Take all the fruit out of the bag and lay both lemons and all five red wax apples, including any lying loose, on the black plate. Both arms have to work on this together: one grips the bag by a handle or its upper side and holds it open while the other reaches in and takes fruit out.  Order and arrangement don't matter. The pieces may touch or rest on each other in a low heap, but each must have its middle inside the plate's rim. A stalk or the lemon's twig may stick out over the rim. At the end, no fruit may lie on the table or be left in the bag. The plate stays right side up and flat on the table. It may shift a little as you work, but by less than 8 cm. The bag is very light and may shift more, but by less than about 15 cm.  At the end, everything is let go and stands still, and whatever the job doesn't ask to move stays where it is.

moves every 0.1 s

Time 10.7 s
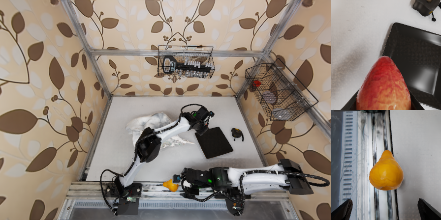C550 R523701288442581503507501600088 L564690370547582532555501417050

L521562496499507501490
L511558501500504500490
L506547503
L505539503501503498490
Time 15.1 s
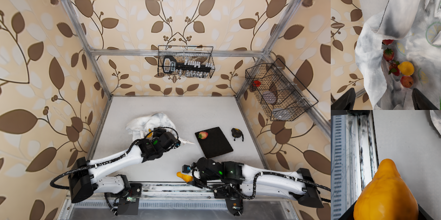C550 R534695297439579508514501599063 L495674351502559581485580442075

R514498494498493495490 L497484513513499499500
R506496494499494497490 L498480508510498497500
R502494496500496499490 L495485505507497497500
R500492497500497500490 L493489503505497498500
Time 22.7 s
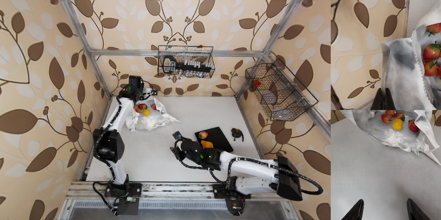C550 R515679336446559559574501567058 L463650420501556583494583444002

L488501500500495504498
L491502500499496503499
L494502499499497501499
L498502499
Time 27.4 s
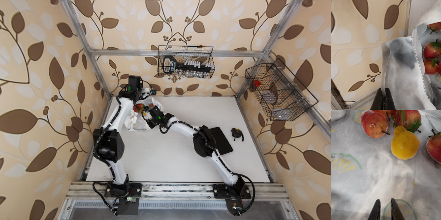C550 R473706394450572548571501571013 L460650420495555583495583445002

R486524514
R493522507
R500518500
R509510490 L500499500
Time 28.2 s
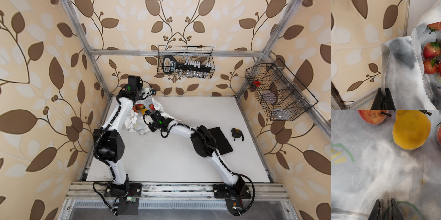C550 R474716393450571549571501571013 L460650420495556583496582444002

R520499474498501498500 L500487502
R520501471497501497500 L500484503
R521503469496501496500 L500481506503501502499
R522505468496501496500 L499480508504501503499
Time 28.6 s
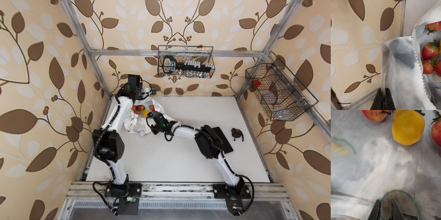C550 R478713387448570549570501571013 L460650418497560580497580440002

R523507467495501495500 L498479509505500503499
R525510466495502494500 L498480510506500503499
R526513465494502494500 L498480510507500503499
R528515464494502493500 L498481511508500503498
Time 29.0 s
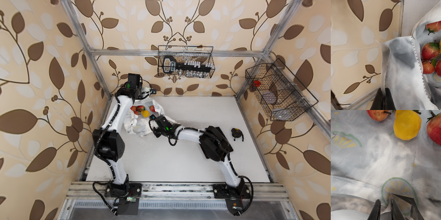C550 R483711380447569550570502572013 L461649417497562579496579438002

R529517464493502492500 L498481511508500503498
R528516465493502492500 L497484512508500503499
R522499472497502497500 L497487512508499502499
R518486475 L497493511508499502499
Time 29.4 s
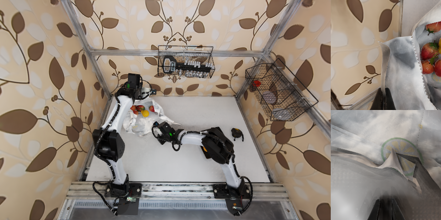C550 R491718370453577544570501572013 L461649417498561579494579438002

R518486475 L498498510508498501499
R514486479501502502500 L498501509507498501499
R511485483502503502500 L498503508505498500498
R505485491502503503500 L497502507504498500498
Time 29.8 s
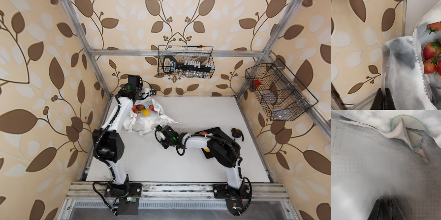C550 R497719362455579542569501572013 L461650419497558582493581442002

R501485497503503503500 L498502506503498500498
R499485500503503504500 L498502505502498500498
R499485501503503504500 L499502504
R499485500503502504500 L498501504
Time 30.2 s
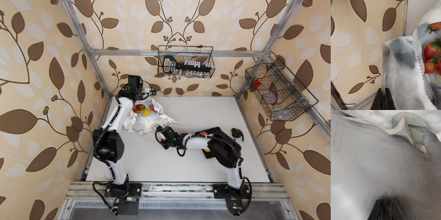C550 R498718361455579543570501572013 L461650419497557582493582443002

R499485500503502503500 L498501504
R498486501503502503500 L498501504
R497490501502501502500 L498501504
R499496501 L499501503
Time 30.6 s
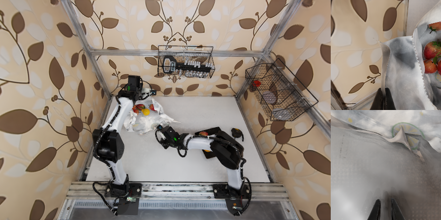C550 R497714361454576545571501571013 L460650419497557582493582443002

L499501503
L499502502
L498502502
L499501501
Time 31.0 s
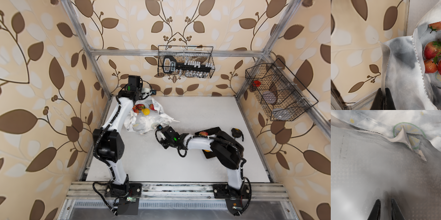C550 R497714361454576546571501571013 L460650420496556583494583444002

hold
hold
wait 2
R502497496501500501500 L503501494
R503492493503501503500 L506501487501501499498
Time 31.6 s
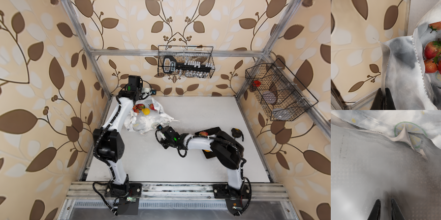C550 R497715361454576546571501570013 L460650420495555583494583445002

R503488490504501505500 L510502479
R500483489506501507500 L514501472500502498499
R498480491507501508500 L518500468499503498499
R498480492508501508500 L519500465499504498498
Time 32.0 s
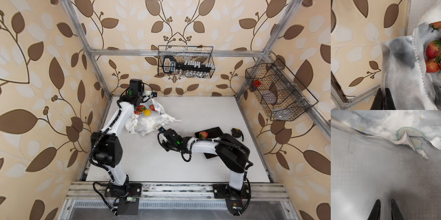C550 R499711357451572549571501570013 L461651415492552585496585447002

R499481493507502508500 L521500464499505497499
R499482494507502507500 L523500464499506497498
R498486497505502506500 L524499465499506496498
R497490500504501504500 L525500465498507496498
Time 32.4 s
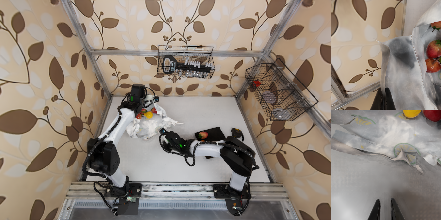C550 R499707355448567553571501570013 L464651407492551586496586449002

R497494501502501503500 L525499465499507496498
R498497501 L524499465499507496498
R498498500 L524499465499507496498
R498497500 L524499465499507495498
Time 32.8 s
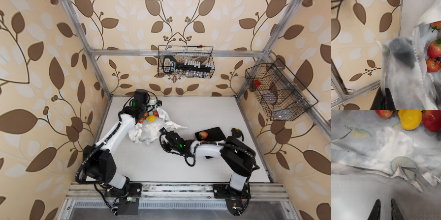C550 R499706355448566553572501570013 L469652398493550586496587450002

R499498500 L524499465499507495498
L524499465499507495498
L523499466499507495498
L522499467499507495498
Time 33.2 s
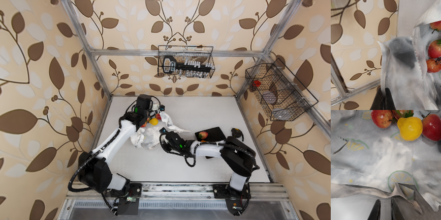C550 R499706355447566554572501569013 L472652391494549587497587451002

L520499469499507495498
L519498472499507495498
L516498479499506496498
L513498484498506496498
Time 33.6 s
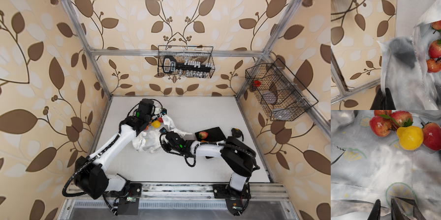C550 R499706355447565554572501569013 L476653385495548588497588452002

L511497488498506496498
L510497489498506496498
L510497489498507496498
L510497489498507496498
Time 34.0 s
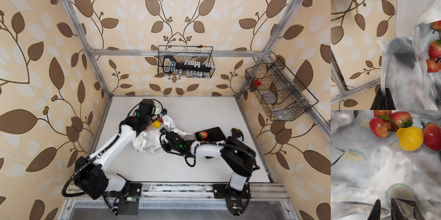C550 R499706355447565554572501569013 L476653385495548587498587452002

L510497490498507496498
L509497493499506497498
L508498497500505498498
L506497500501503498498
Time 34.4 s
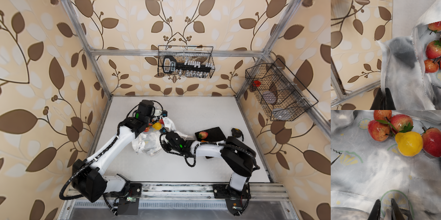C550 R499706355447565554572501569013 L478653382500551586497586449002

L503497502
L500497504
L500497504
L499496504
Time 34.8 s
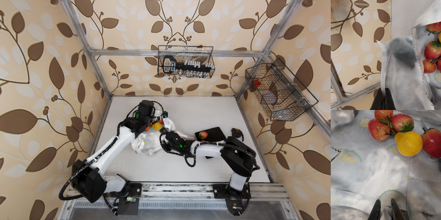C550 R499706355447565554572501569013 L478653381502551586496586449002

L499496504
L499497503
L499497503
L499497503
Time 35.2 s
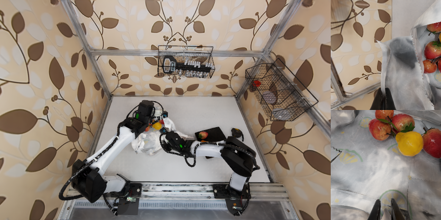C550 R499706355447565554572501569013 L478653382502551586496586449002

L499497502
L500497502
L500497502
R495507503499501499500 L500497502
R489513507498501498500 L500497502
R484520511497502497500 L500497502
R480526514496502496500 L500497501
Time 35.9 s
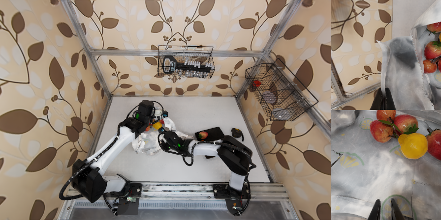C550 R496708357447566554572502569013 L479653382502550586497586450002

R482529513495503495500 L499497501
R484529512495503494500 L499497501
R489527509496502495500 L499497501
R493526505497502496500 L500497500
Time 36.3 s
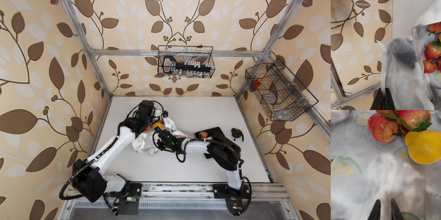C550 R491714360450569552574501568013 L479653382502550586497586450002

R498524502497501497500 L500497500
R498522502498501498500 L499497501
R498519503 L499497501
R497518503 L499497501
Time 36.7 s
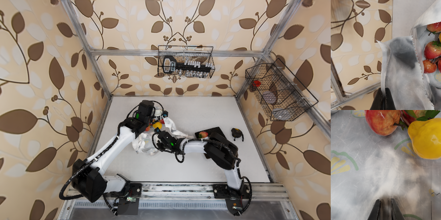C550 R491717360452570552574501567013 L479653382502550586497586450002

R498517503 L500497500
R499517502 L499497500
R501517501498501497500 L500497500
R501517500498501497500 L499497501
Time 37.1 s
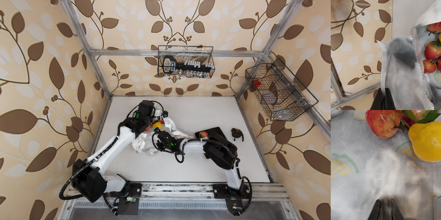C550 R490717361451569552574502567013 L479653382502550586497586450002

R501517500498501497500 L499497500
R501517500498501497500 L499497501
R502517499498500497500 L500497500
R505516497497500496500 L500497500
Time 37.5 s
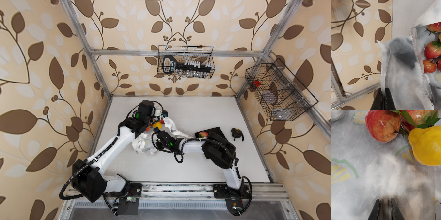C550 R489717362450568554575502566013 L479653382502550586497586450002

R507516495497500495500 L500497500
R507516495496499495500 L500497501
R507516495496499495500 L500498500
R507515495496499495500 L500498500
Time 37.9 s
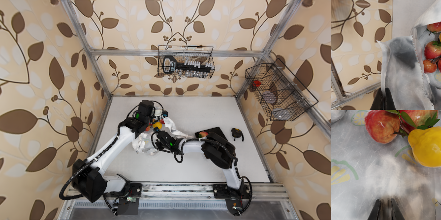C550 R488717362450567555575502566013 L479653382502550586497586450002

R508515495496499495500 L500498500
R508515495497499495500 L500498500
R507514495497499495500 L498495507500501501498
R506513496497499495500 L496493513
R506513496496499495500 L495490519499502501498
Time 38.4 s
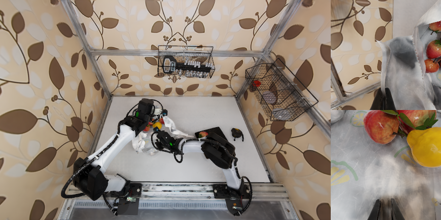C550 R488718363450567555575502566013 L477652384501551586497586449002

R505511496496499495500 L495490520499503501498
R505511495496499496500 L496491521500504501498
R505511494496499496500 L496492522500504501498
R505511494496498496500 L496494523500504501498
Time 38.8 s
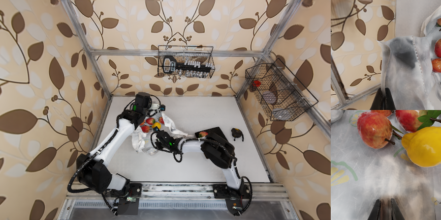C550 R488718363451568555576501565013 L475649391502552585495585448002

R505511494496498497500 L497495524499503501498
R505511493496498497500 L497496523499503501498
R505511493496498497500 L497498524499503501498
R505511492496498497500 L497499522500503500498
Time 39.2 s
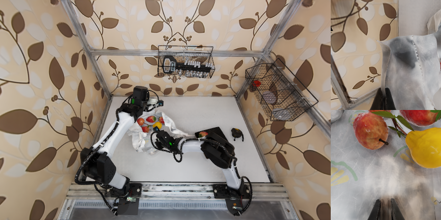C550 R488718363451567556576501565013 L472647398502554584492584447002

R505511493496498497500 L498499522500503500498
R505511492496498497500 L501500515
R505511492496498497500 L503501510
R505511492496498497500 L503502505
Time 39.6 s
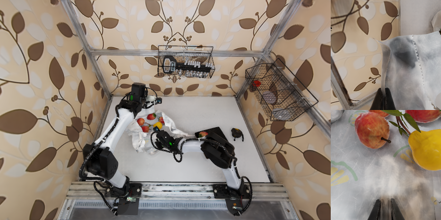C550 R488718364451567556576501565013 L471646401503554584490584446002

R505511492496498497500 L503502504
R505511492496498497500 L503502504
R505511493496498497500 L503502504
R505511493496498497500 L503502503
R505511493496498497500 L504502502
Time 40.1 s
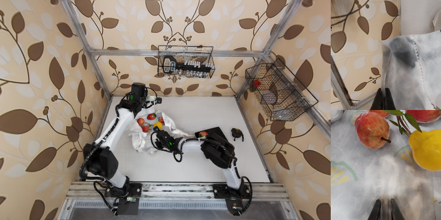C550 R488718364451567555576501565013 L470646402503554584490584447002

R505511492496498496500 L504502501
R505511492496498496500 L504502501
R504511492496498496500 L503502500
R504511492496498496500 L503502500
R504511491496498496500 L503502500
R504511491496498497500 L503502500
R504511491496498496500 L503502500
R504511491497498496500 L503501499
R504510491497498497500 L502501499
R504511491496498497500 L502501499
R503511491496498497500 L502501499
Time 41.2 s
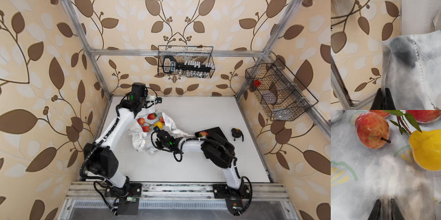C550 R489718364452568556576501565013 L471646403503553585490584447002

R503510491497498497500 L502501499
R503510490497498497500
R502510490497497497500
R502510490497497497500
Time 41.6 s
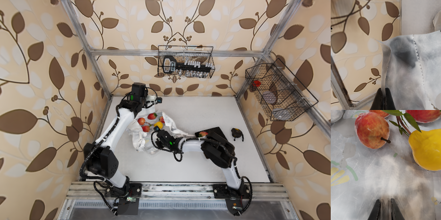C550 R489718364452568556576501565013 L471647403503553585491584447002

R502510490496497497500 L497500505
R502510489497497497500 L493499512
R502510489497497497500 L489498518
R501510489497497497500 L486498523
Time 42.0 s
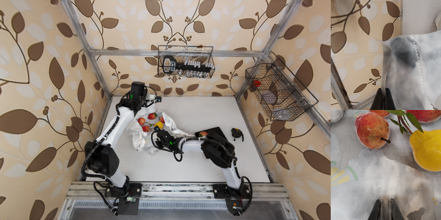C550 R489718364452568556576501565013 L470647405504553584491584447002

R501510489497497497500 L485499523
R502510489496497497500 L484500523
R502510489496497497500 L483500522
R501510489496497497500 L483501523
